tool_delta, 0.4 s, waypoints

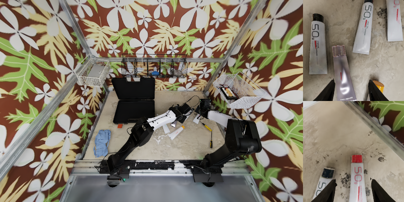R 454 714 459, 39 74 55, 80 2 -60, 55. L 245 712 393, 36 84 39, 76 -2 -65, 55. Camera 797, 0 78 63, 100 0 0

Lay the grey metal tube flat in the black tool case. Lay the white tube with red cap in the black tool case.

R492510501496498500501 L509472510513505486499
